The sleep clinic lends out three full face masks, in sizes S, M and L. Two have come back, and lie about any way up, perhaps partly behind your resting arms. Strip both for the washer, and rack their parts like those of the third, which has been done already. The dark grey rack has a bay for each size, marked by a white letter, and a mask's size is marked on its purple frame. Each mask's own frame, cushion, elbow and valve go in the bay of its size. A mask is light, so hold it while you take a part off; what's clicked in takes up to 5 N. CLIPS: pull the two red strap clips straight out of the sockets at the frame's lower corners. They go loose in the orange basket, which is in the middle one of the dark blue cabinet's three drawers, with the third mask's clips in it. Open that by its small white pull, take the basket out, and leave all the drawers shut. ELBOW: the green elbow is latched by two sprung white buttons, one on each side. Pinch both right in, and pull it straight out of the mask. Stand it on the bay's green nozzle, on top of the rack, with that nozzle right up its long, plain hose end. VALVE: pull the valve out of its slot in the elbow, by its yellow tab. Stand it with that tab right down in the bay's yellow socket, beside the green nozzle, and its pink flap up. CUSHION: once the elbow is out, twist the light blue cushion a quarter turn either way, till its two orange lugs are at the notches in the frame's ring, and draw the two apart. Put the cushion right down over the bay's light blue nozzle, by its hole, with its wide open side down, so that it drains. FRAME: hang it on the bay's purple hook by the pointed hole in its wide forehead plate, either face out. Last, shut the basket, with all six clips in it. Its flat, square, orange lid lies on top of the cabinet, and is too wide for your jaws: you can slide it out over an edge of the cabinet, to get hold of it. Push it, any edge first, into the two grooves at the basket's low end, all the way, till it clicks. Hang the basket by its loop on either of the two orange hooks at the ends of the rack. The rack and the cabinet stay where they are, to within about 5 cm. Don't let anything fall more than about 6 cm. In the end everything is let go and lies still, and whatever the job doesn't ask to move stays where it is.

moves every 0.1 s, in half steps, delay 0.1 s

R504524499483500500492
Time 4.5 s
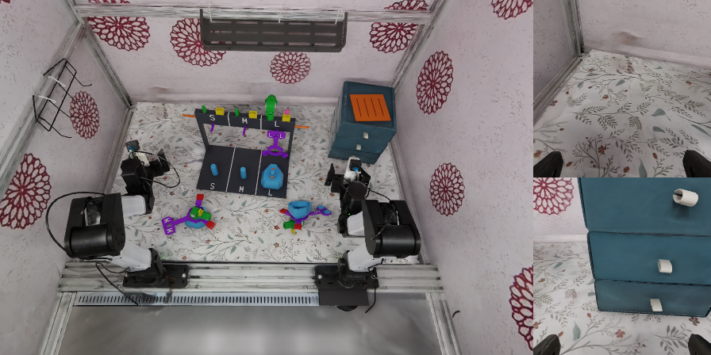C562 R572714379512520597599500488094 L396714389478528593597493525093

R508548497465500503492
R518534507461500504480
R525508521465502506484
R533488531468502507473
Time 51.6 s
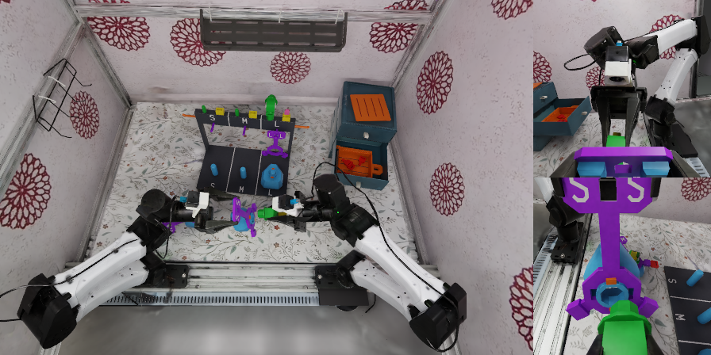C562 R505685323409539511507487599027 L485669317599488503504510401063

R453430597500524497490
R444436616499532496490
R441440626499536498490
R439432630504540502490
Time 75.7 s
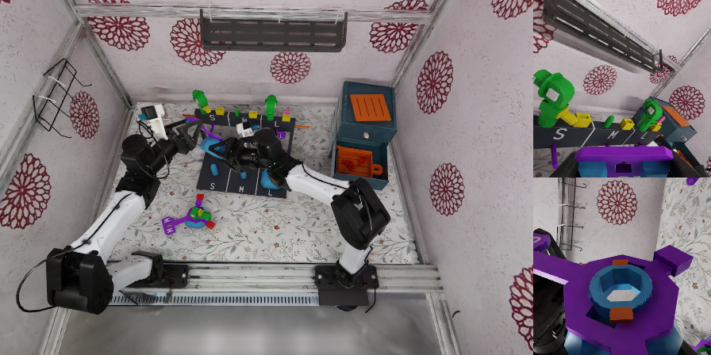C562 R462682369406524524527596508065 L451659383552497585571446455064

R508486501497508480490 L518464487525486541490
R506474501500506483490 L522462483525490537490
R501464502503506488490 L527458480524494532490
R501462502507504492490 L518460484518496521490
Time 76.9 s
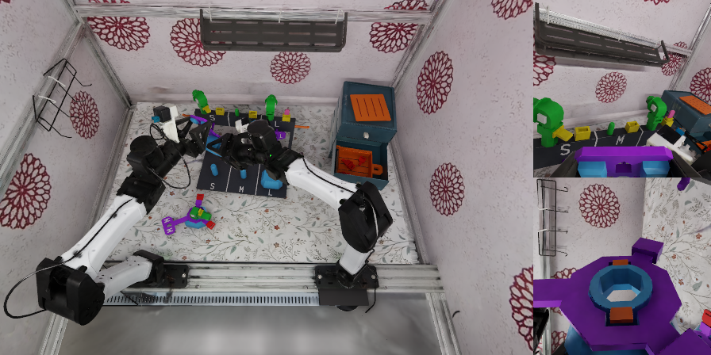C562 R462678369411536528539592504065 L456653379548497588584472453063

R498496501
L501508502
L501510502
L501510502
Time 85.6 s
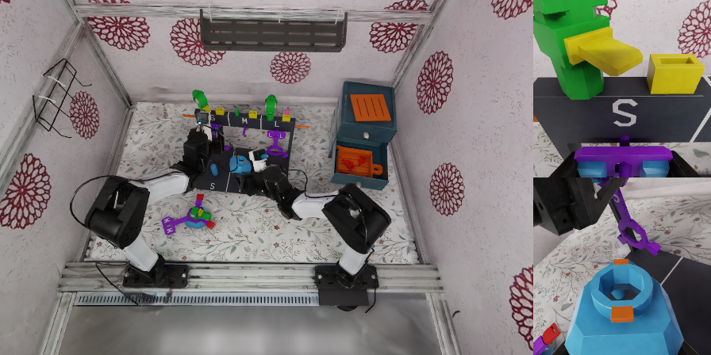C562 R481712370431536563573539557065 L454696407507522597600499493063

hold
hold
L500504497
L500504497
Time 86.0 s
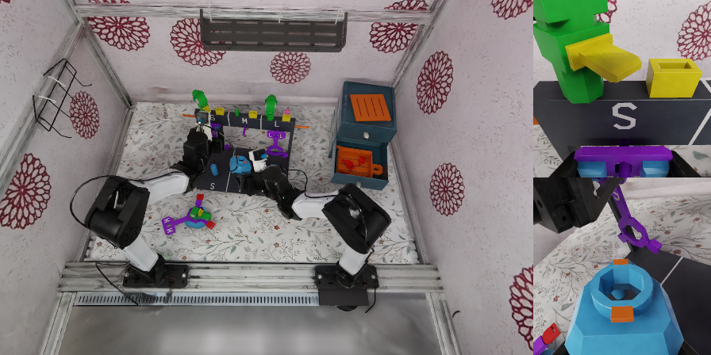C562 R481712370431536563573539557065 L455696407507521598600499493064

L500506497
L498508497497498500521
L498508497496498501521
L497514470492500503519
L501518442486504505500
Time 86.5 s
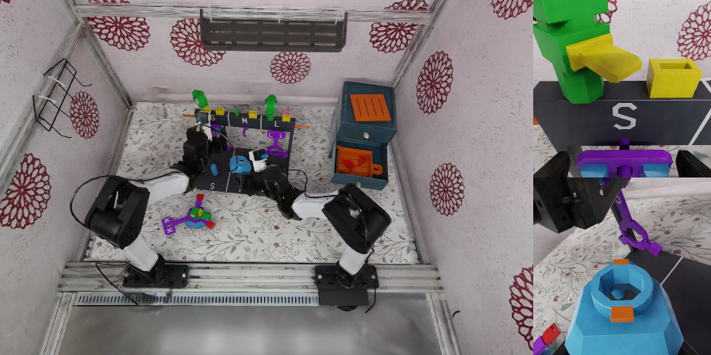C562 R481712370431536563573539557065 L454696407507521598600499494083

L498508414483510508500
L499484401486516508500
L496464421489516506500
L491466442489514506500
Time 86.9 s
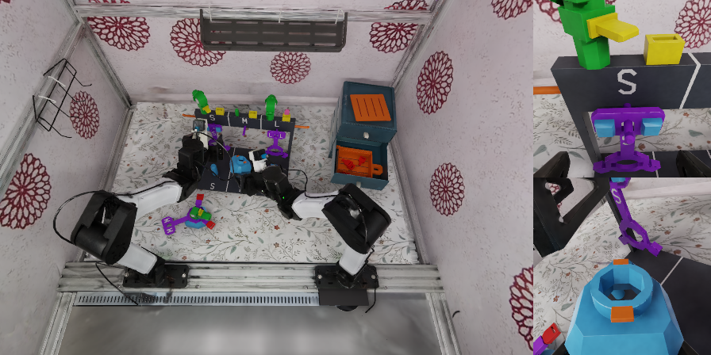C562 R481712370431536563573539557065 L452694397508525597600501491083

L499508456480518510485
L509546458469520515485
R505500506503504498490 L501536454469524515491
R510500510506508495490 L492512446471526514500
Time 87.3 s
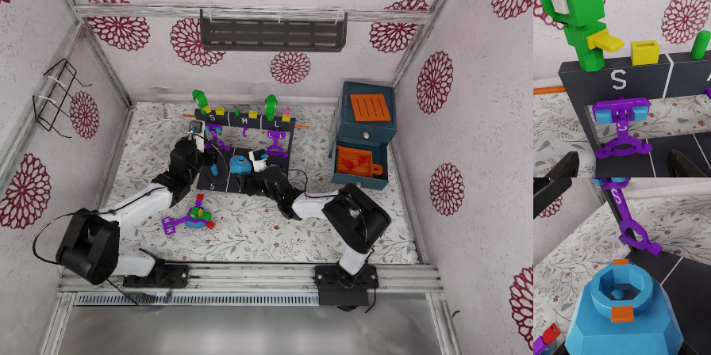C562 R481712370431536563573539557065 L453692391515531594599504483069

R491506524513512488490 L486478441480526510500
R473512537520516480490 L487460440485524506500
R433524547527516473490 L498482434478528507484
R413536550531518467490 L502510429470530510484
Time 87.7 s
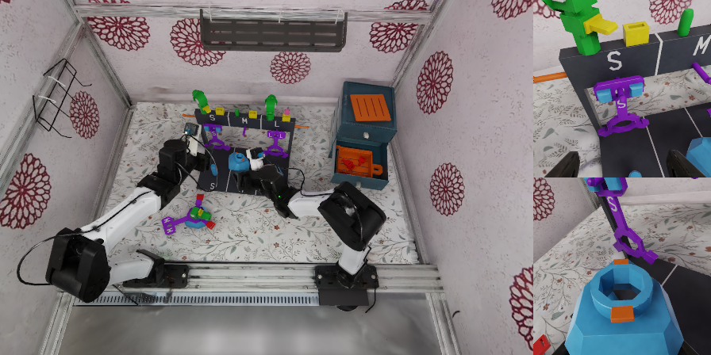C562 R477712374436535568577533555065 L450689384522538590596506474065

R401542541531516467490 L501518407463534510491
R402544533530516470490 L497512388462538509500
R429544522525514477490 L489480371470538503489
R455546516518512481490 L486460364476536498489
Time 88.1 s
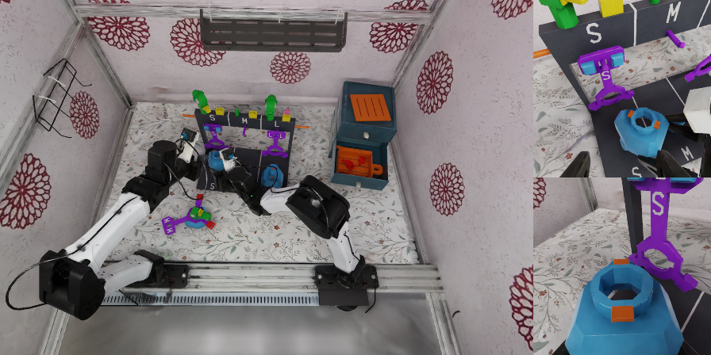C562 R458717378442532575581516556065 L449689373532550580592506460050

R485550514512510486490 L489460381483530498489
R497550512510508493490 L494468405486524498494
R504552512506506495490 L501494437486516498500
R505558506504504495490 L503506458486512498500
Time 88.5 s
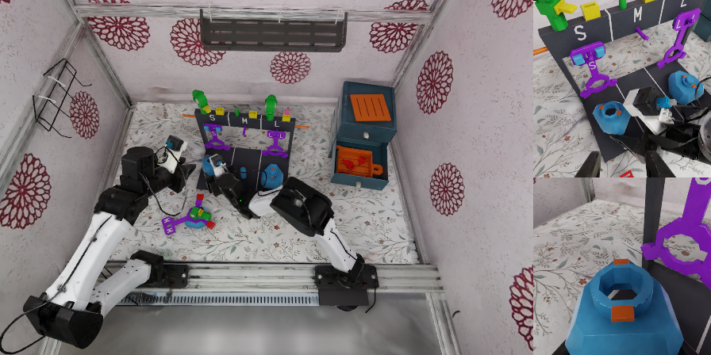C562 R453725379446532578583507555065 L446680359541551575587504450037

R504540505503504498490 L506510471489508498500
R502520506 L503504478492506499500
R502502506506504501490 L504500482494504499500
R502498506506504501490 L504498482494504499500
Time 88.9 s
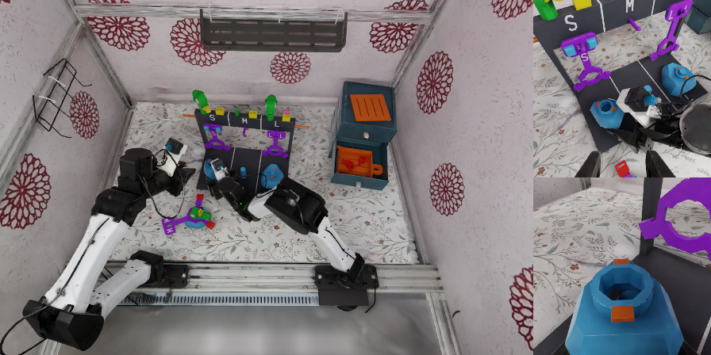C562 R454732379447534578584506555065 L446682356543554572585502448037

R502500506 L502496486
R502502506 L503494490
R502504503 L502496496
R501506502
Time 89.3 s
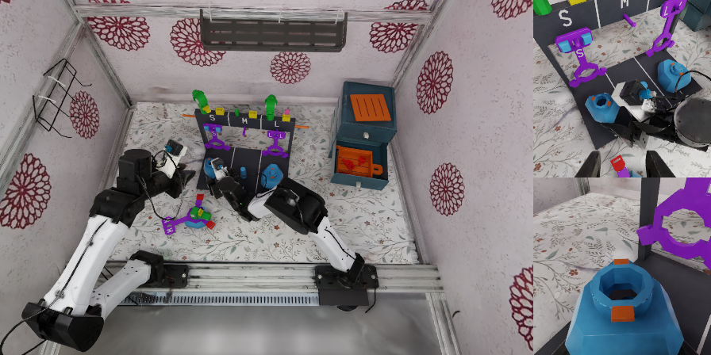C562 R454731379448532579584506554065 L446682354544555571585500447037

R503506500
R503504500
hold
hold
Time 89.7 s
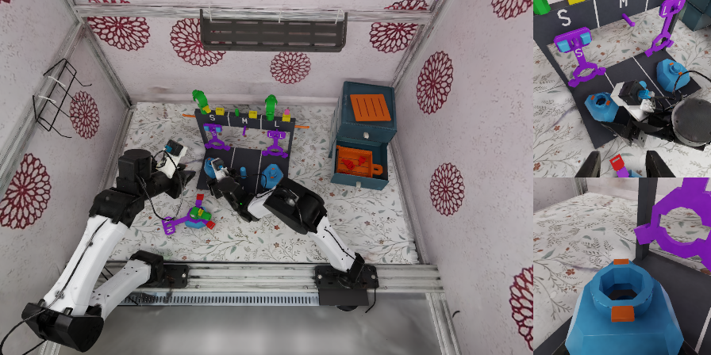C562 R454731380448532580585505553065 L446681354545555570584500446037

R501508502
R503514508
R502520506
R501522504
R501520504
R501520504
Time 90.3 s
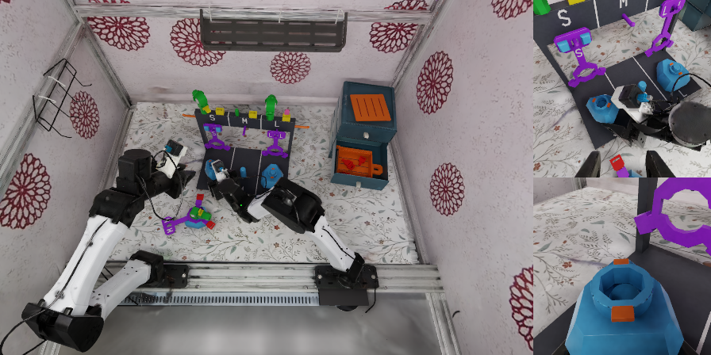C562 R454735380449532579585504553065 L446681354545555570584500446037

R500514503
R501510502
R501506502
hold
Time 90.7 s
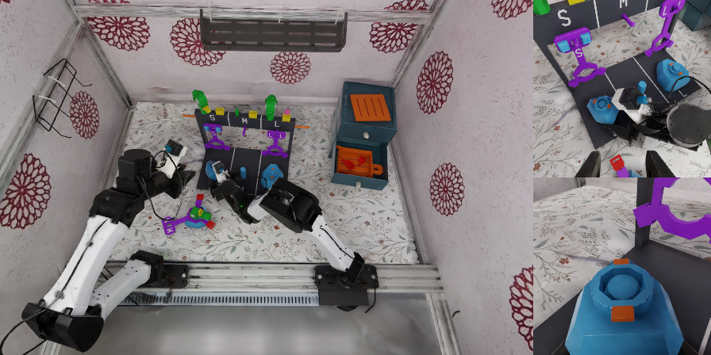C562 R454737380449532580585505553065 L446681354545555570584500446037

hold
R502500503498500501516
R502500503498500501516
R514490485496500498514
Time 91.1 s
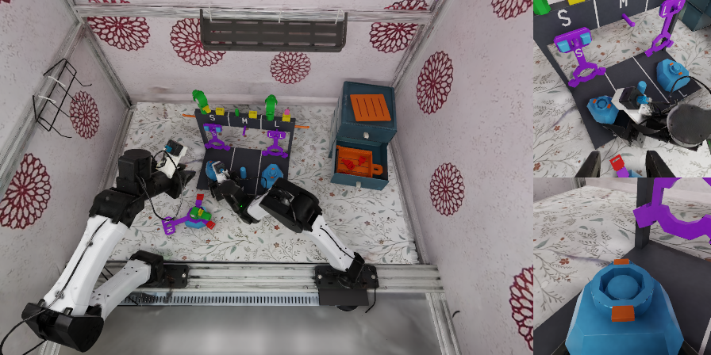C562 R454737380449532580585505553072 L446681354545555570584500446037

R525480464495500494500
R541464442492496489500
R549442429491496484500
R535404454493496488486
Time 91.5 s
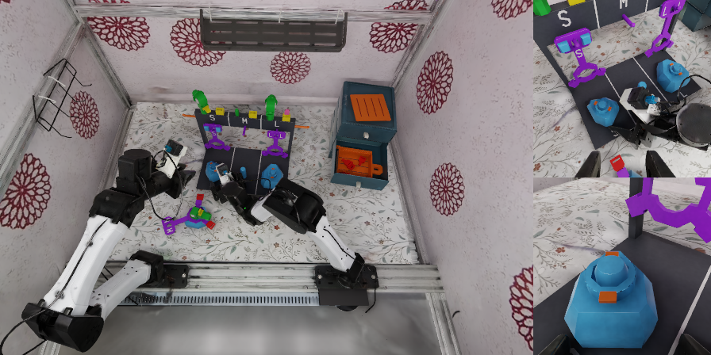C562 R459736376450536579585502553080 L446681354545555570584500446037

R522384483496496488486
R517374512496498491491
R510374527496496491500
R508394531496498491495
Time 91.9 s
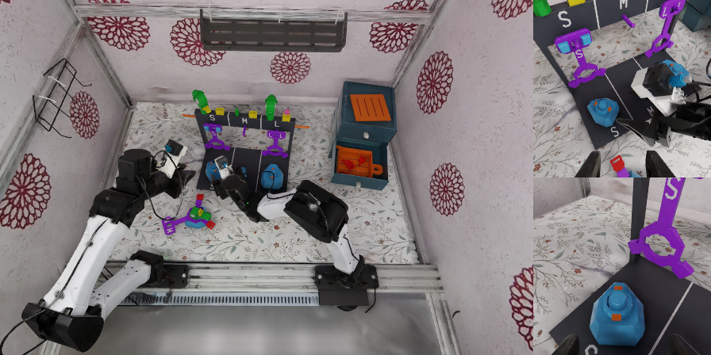C562 R460716375448535578584502555065 L446681354545555571584500446037

R509416526494496492500
R510470503489494486486
R513506488485490479488
R510488497486490481494
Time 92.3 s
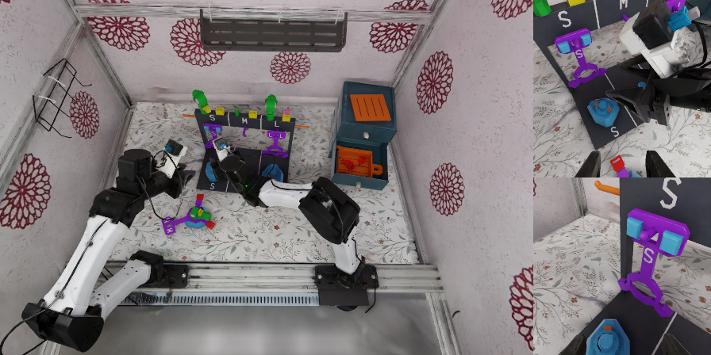C562 R460704381449536578584501554053 L446681354545555571584500446037

R505450514490490487500
R498394544499494498493
R495366561506496505493
R494364562508496507487
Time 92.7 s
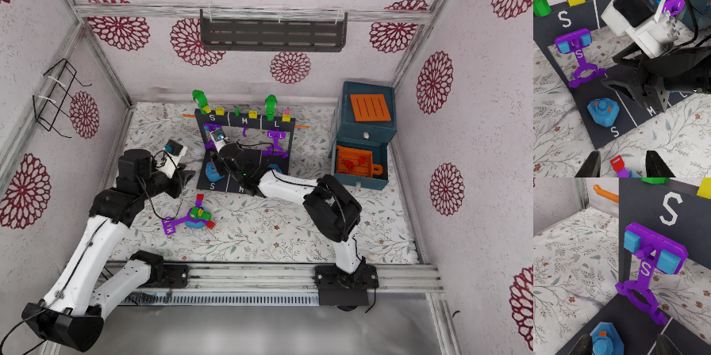C562 R460697386448540576582500557045 L446681354545555571584500446037

R491378559508496507491
R493420545504496502495
R492462533500496497500
R495510514493496490500
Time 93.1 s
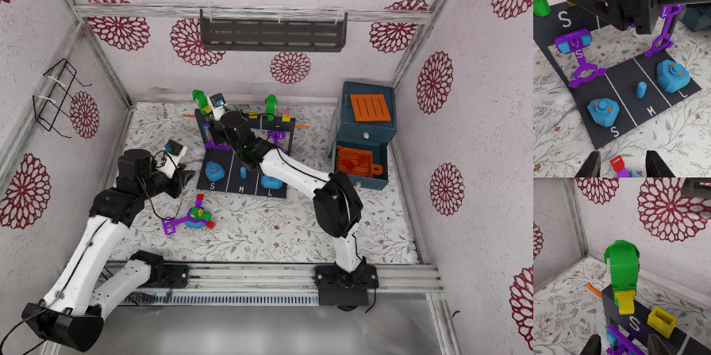C562 R458670398445525580583503556035 L446681354545555571584500446037

R497530502490496490500
R498530494490496490500
R500522493492496493500
R501518494495498494500
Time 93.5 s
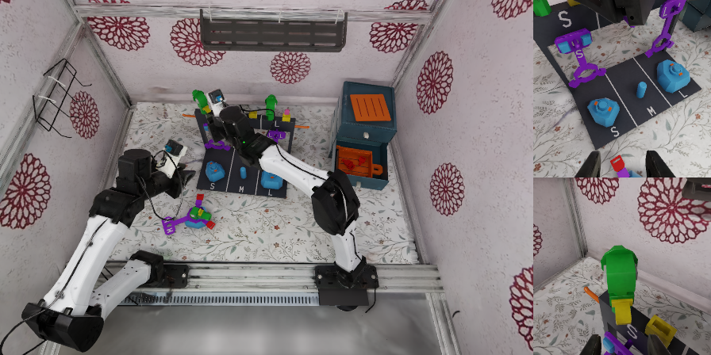C562 R458671399445527579582502557035 L446681354545555571585500447037

R501516494495498494500
R500514497495498494500
R500512497
R499506498
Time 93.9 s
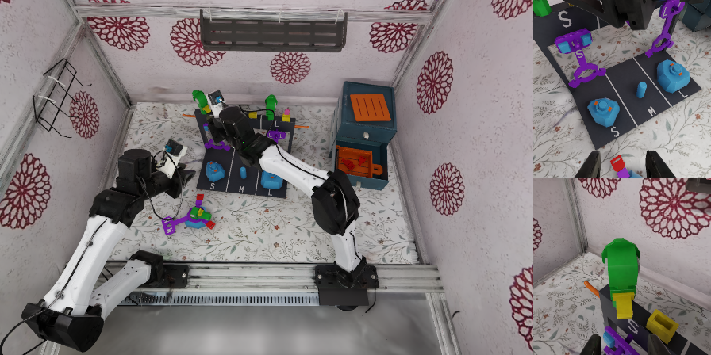C562 R458673399445530578582501557035 L446681354544555571585500447037

hold
hold
R498496501
hold
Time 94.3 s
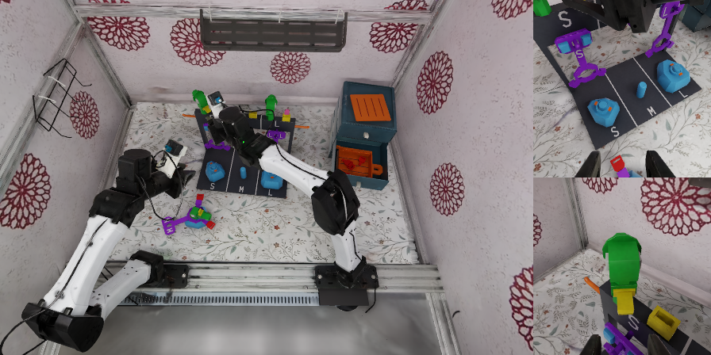C562 R458673399445531577582501558035 L446681354544555571585500447037

hold
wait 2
R493504510500492503500
R484510522500486503500
R478514534500486503500
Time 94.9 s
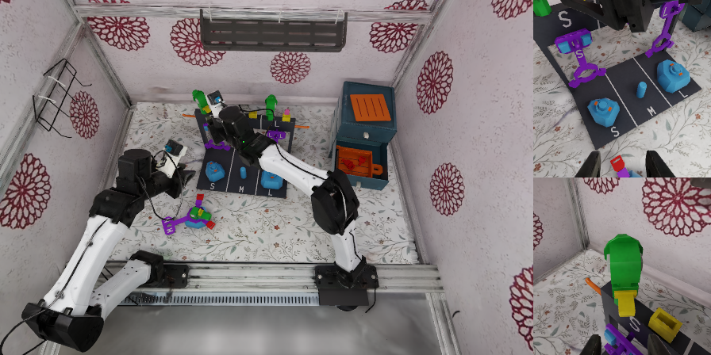C562 R457673399443531576581501559035 L446681354544555571585500447037

R474514539501490502500
R473508530502492503500
R473502520502494503500
R484498509
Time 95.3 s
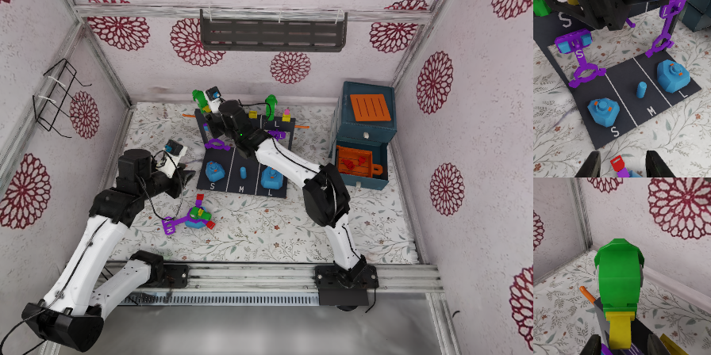C562 R454676406440531574578502562035 L446681354544555571585500447037

R492494503
hold
hold
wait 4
R500496500500500500466
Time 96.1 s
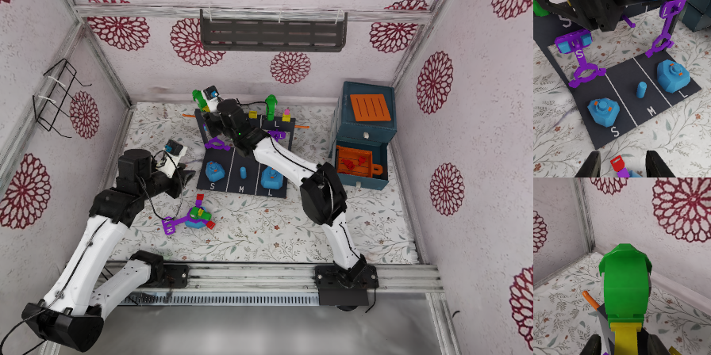C562 R452676407439530573577503563035 L446681354544555571585500447037

R500498500500500500466
R500498500500500500486
R501500502500500500487
R500498500500500500487
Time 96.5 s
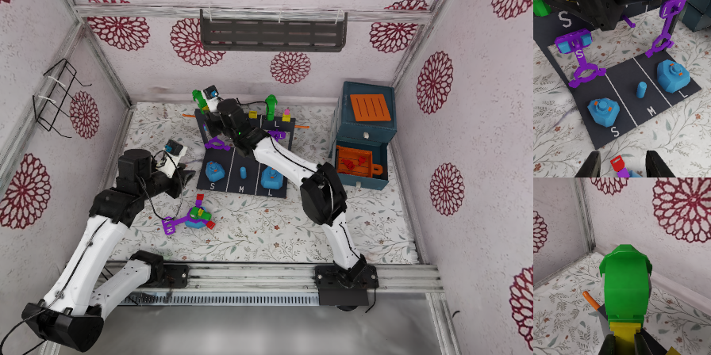C562 R452676407439530573577503563014 L446681354544555571585500447037

R500500500500500500487
R500502497499500498490
R500508493498500497490
R498504491
R498500491499500498490
R507500480
R519500468
R531506455498500497490
R543510443495500494490
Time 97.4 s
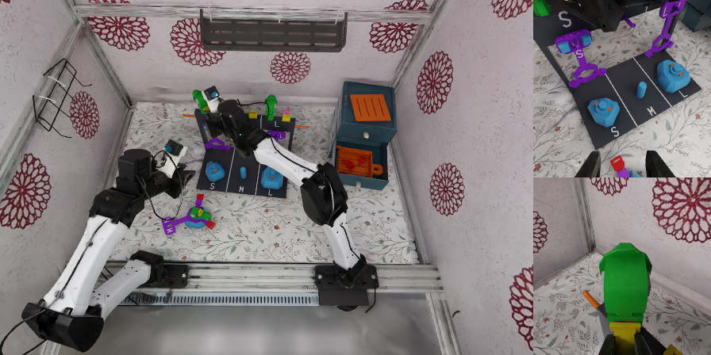C562 R453676406439529573577503563014 L446681354544555571585500447036

R533508453494500495490
R522508469496500495490
R510504480
R508498484
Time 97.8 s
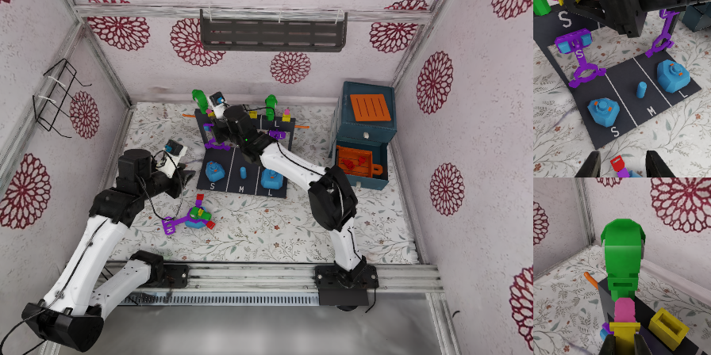C562 R457678402439532573577502563014 L446681354544555571585500447036

R508490484
R508490484
R506486485
R502480489
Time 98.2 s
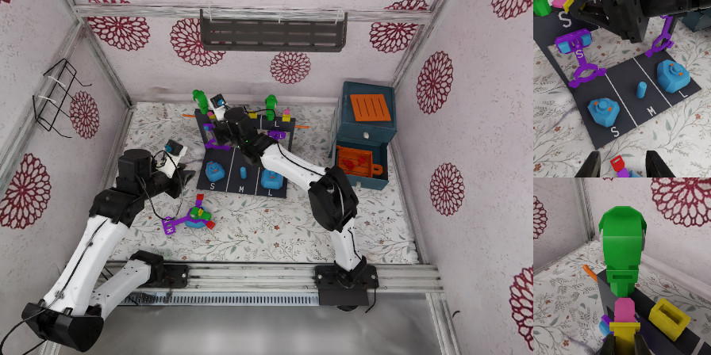C562 R458680401440534572577502563014 L446681354544555571585500447036

R500482493
R500492497
hold
R502506503
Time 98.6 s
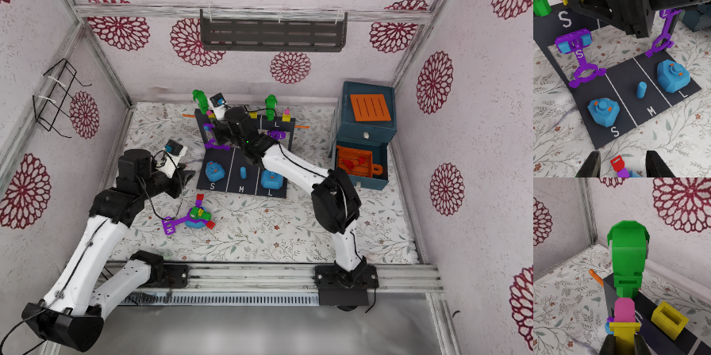C562 R458677399439532572577502564014 L446681354544555571585500447036

R502506503
R501506502
R501506502
R501506502
R500504503
R500504503
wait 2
R505480496509500506490 L500496503487490492500
R511456492521502512490 L500494507471480484500
R518454481532502513490 L502476523462470479500
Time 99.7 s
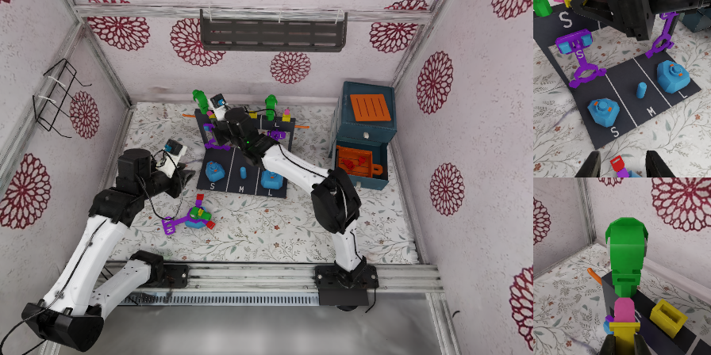C562 R458678399439532573577501564014 L446680355544555571585499448036

R519444476543504518490 L502470533454464475500
R518442467553504518490 L503470538453458473500
R518448464559504519490 L505472536450456473500
R517456460564506515490 L505478534451456474500
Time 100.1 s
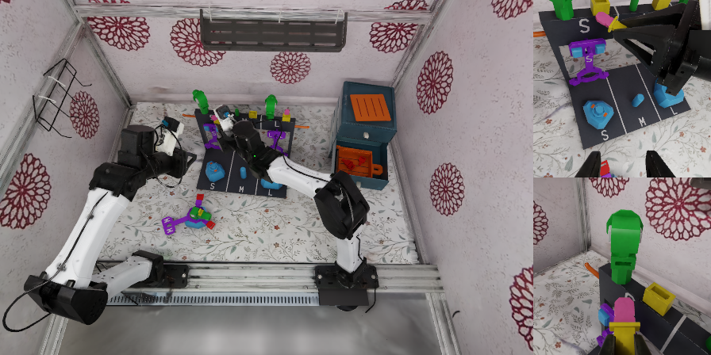C562 R462679394440520577578493562014 L447673363540563567591480464036

R517458460567510513490 L506482535449454475500
R508458457570512508490 L506494535448454477500
R499462456571514502490 L505500534448452477500
R483464470570516498490 L505506534449452478500
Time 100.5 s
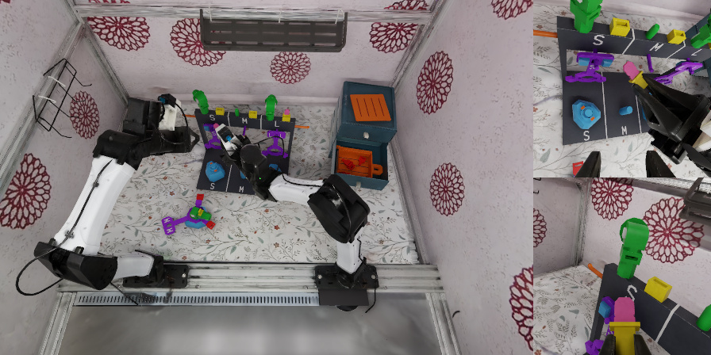C562 R464680387442498581579476556014 L449666373536570561592463488036

R470478487567520493490 L505508531450452480500
R468482504554520492490 L507512532455456483500
R468468511545518497490 L508516531459458485500
R482456509532512503490 L506520525464466489500
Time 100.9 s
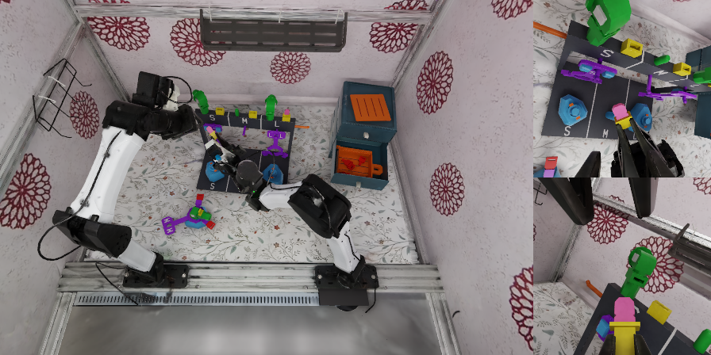C562 R459680384446478581580457542014 L451664383532577555588454513036

R492462506520508507490 L505518521471474491500
R497484502511504504490 L502518506478482497500
R494502502 L498520494484488499500
R491506502 L496520485486492501500
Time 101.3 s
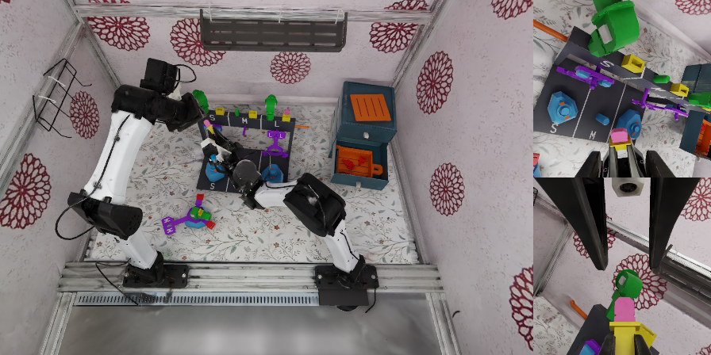C562 R458674384449469580582454534014 L452664388530580552583451527036

R490508503 L496520485488494501500
R490510503 L496518485490496503500
R493506500 L498518487490496503500
L496516488491498502500
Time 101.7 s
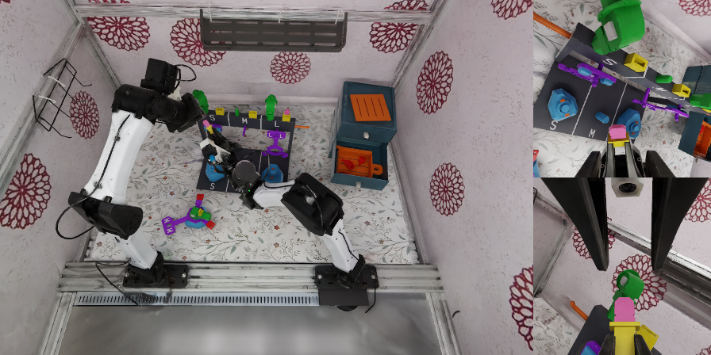C562 R458675385450468580582454533014 L452664388529581551582451530036

L497514492494498502500
L496512495
L498506497
hold
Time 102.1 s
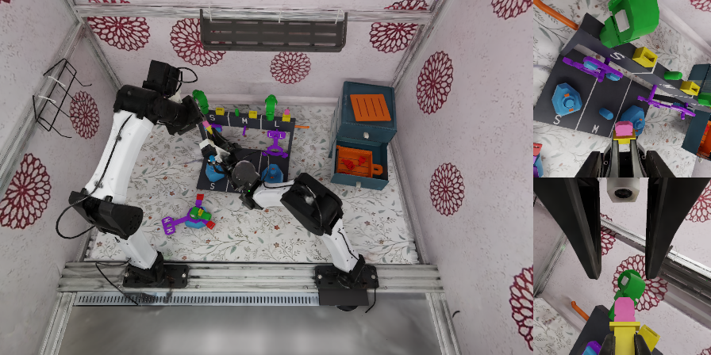C562 R457675385450468580582454533014 L452667386528583548582453532036

L500496500
L500496500
L502494499
L502496499
L500496500
L500496500
L500496500
L500496500
L500496500
L500496500
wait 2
